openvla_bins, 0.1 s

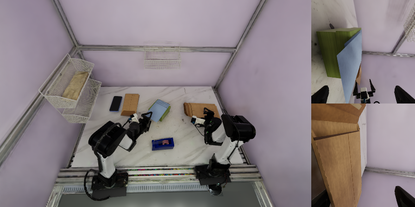R 365 77 964, 0 -61 79, 4 -79 -61, 92. L -39 100 890, 54 -55 64, 11 -70 -70, 92. Camera 875, 3 -61 -79

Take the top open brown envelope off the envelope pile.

128 128 128 127 128 128 255 128 128 129 128 128 128 255
